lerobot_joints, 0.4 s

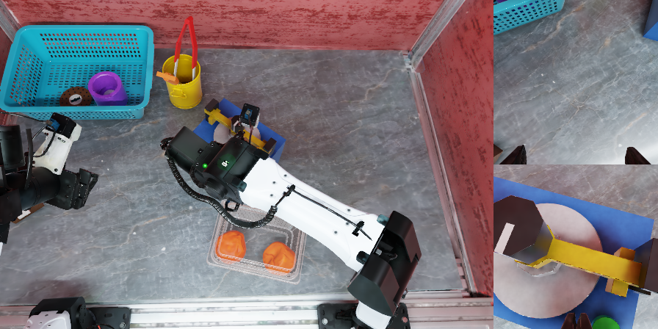R joints 54 110 100 -67 37 70, 321 -32 178, 59 -22 -77, -33 -94 1, 0. L joints 3 61 62 -58 13 19, 266 280 213, 53 -19 -82, -34 -94 -1, 62. Camera 13 2 851, 39 -6 -92, -2 -100 6
{"right_j1.pos": 54.4, "right_j2.pos": 110.3, "right_j3.pos": 99.9, "right_j4.pos": -67.1, "right_j5.pos": 36.9, "right_j6.pos": 70.1, "right_grip.pos": 0, "left_j1.pos": 3.1, "left_j2.pos": 60.7, "left_j3.pos": 62.2, "left_j4.pos": -58.1, "left_j5.pos": 13.1, "left_j6.pos": 18.8, "left_grip.pos": 69}

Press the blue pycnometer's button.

{"right_j1.pos": 55.9, "right_j2.pos": 104.9, "right_j3.pos": 94.7, "right_j4.pos": -66.2, "right_j5.pos": 37.1, "right_j6.pos": 68.6, "right_grip.pos": 0, "left_j1.pos": 3.1, "left_j2.pos": 60.7, "left_j3.pos": 62.2, "left_j4.pos": -58.1, "left_j5.pos": 13.1, "left_j6.pos": 18.8, "left_grip.pos": 70}
